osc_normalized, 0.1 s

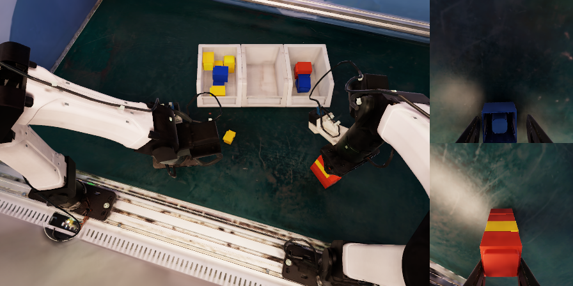R 225 -269 77, 0 0 -100, 71 -70 0, 31. L 172 94 25, 33 10 -94, 36 -93 3, 50. Camera -87 -78 699, 42 13 -90, 28 -96 -1

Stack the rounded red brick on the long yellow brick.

[0.000, 0.000, 0.000, 0.000, 0.000, 0.000, 0.01, 0.000, 0.000, 0.000, 0.000, 0.000, 0.000, -0.04]
